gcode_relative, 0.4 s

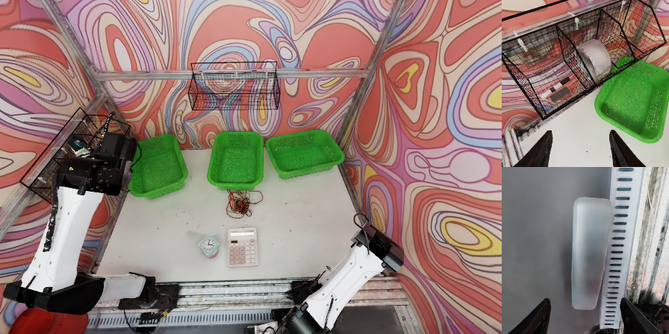R -115 -141 84, 0 14 -99, 100 2 0, 67. L 269 375 394, 48 69 -54, 81 -58 -1, 54. Camera -122 -65 881, 64 0 -77, -2 -100 -1

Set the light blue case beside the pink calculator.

T1 G91 G1 X0.2 Y-0.4 Z0.4 A0.0 B0.0 C0.0 S66.2
T2 G91 G1 X0.0 Y0.0 Z0.0 A0.0 B0.0 C0.0 S54.3
